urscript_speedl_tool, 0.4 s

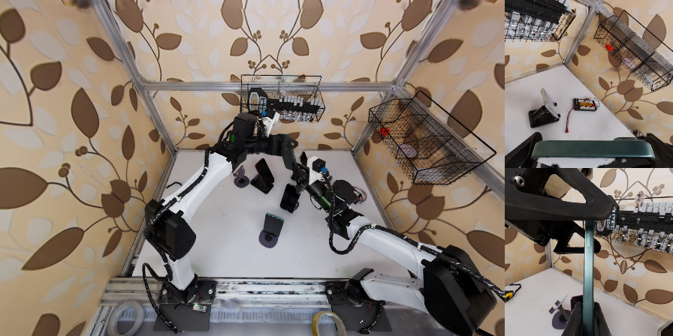R 152 492 416, -56 -15 81, 82 -3 57, 8. L 118 431 471, 89 27 36, 45 -54 -71, 92. Camera 798, 0 77 64, 100 0 0

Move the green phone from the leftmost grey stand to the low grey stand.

speedl(in_tool([0.000, 0.000, 0.000, 0.00, 0.00, 0.00]), a=5) # right
rq_move(255) # right
speedl(in_tool([0.002, 0.000, -0.001, 0.01, 0.00, 0.00]), a=5) # left
rq_move(11) # left
